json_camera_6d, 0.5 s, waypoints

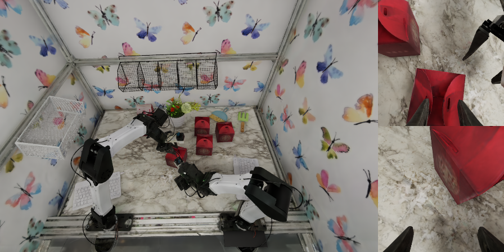R -31 250 869, -42 6 90, 75 -53 39, 81. L -77 120 869, 57 60 55, -18 75 -63, 39. Camera 893, -3 -63 -78
{"right": {"position": [-0.031, 0.250, 0.869], "rotation": [-0.507, -0.844, -0.178, 0.752, -0.533, 0.388], "gripper": 0.081}, "left": {"position": [-0.077, 0.120, 0.869], "rotation": [0.800, -0.261, -0.541, -0.182, 0.753, -0.632], "gripper": 0.039}}

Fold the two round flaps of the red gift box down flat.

{"right": {"position": [-0.030, 0.251, 0.869], "rotation": [-0.508, -0.843, -0.176, 0.752, -0.534, 0.387], "gripper": 0.082}, "left": {"position": [-0.074, 0.129, 0.892], "rotation": [0.799, -0.270, -0.538, -0.162, 0.765, -0.624], "gripper": 0.020}}
